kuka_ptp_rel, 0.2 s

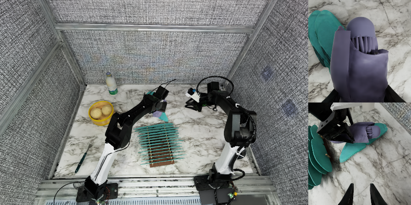R joints -7 109 82 -42 -48 -62, 429 -229 139, 33 71 -62, 90 -43 -1, 26. L joints -40 138 121 -40 -8 -16, 470 -60 77, 49 -23 -84, -38 -93 4, 53. Camera -123 50 896, 61 -7 -79, -8 -100 3

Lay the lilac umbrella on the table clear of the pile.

R: GRIP(26.3)
L: PTP_REL {A1 0.02, A2 0.09, A3 0.04, A4 0.16, A5 0.03, A6 0.22}
L: GRIP(46.9)
